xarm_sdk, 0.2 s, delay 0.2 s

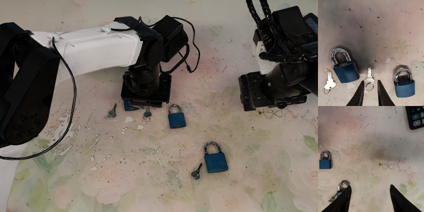R 306 -207 122, 40 7 -91, 17 -99 0, 68. L 344 29 31, 12 -1 -99, -9 -100 0, 23. Camera -117 -12 716, 56 2 -83, 2 -100 -1
right.set_servo_cartesian([305.6, -206.8, 121.7, -180.0, -24.1, 9.8])
right.set_gripper_position(624)
left.set_servo_cartesian([344.0, 28.6, 31.5, 180.0, -7.0, -5.0])
left.set_gripper_position(215)

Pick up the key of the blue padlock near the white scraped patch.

right.set_servo_cartesian([305.7, -206.5, 121.6, -179.9, -24.1, 9.8])
right.set_gripper_position(626)
left.set_servo_cartesian([345.5, 29.7, 19.2, 180.4, -7.2, -3.7])
left.set_gripper_position(204)
